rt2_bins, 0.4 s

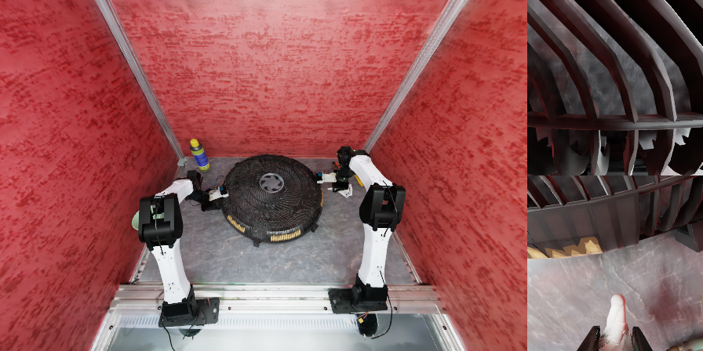R 462 -352 75, 6 -2 -100, 96 -26 6, 20. L 430 251 15, 9 -49 -86, -98 -21 1, 27. Camera -25 52 797, 63 -4 -77, -6 -100 1

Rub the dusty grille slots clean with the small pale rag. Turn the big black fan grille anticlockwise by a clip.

0 128 128 128 128 128 128 255 128 128 128 128 128 128 227
